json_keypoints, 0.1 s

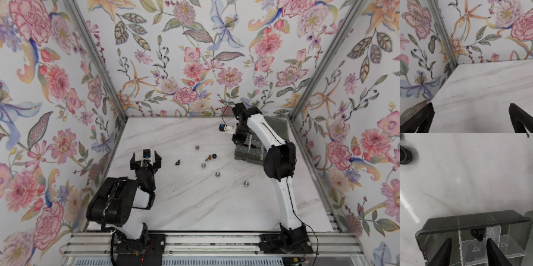R 488 -150 96, 17 5 -98, 94 -31 15, 42. L 361 329 143, 96 29 -5, 27 -94 -23, 95. Camera -126 57 890, 64 0 -77, 0 -100 0
{"right": {"points": [467.7, -155.4, 214.2, 458.6, -140.2, 91.5, 517.3, -159.5, 100.6]}, "left": {"points": [246.7, 294.7, 149.0, 377.1, 275.9, 130.5, 345.9, 383.1, 156.4]}}

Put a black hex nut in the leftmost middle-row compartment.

{"right": {"points": [437.7, -92.0, 204.8, 419.6, -66.0, 84.8, 477.3, -92.0, 87.2]}, "left": {"points": [246.8, 294.7, 149.2, 377.2, 275.8, 130.7, 346.0, 383.0, 156.5]}}
